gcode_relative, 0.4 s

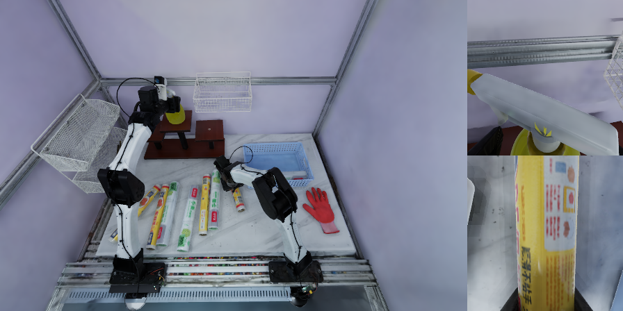R 392 -66 17, 35 -5 -94, 25 -96 14, 37. L 648 217 359, 95 -12 -30, -13 -99 0, 80. Camera -119 -71 884, 63 0 -78, -1 -100 -1

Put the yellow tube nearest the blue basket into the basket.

T1 G91 G1 X1.2 Y-0.5 Z38.1 A-0.1 B0.0 C-0.1 S0.0
T2 G91 G1 X-0.6 Y-0.9 Z0.1 A0.0 B0.0 C0.0 S80.1
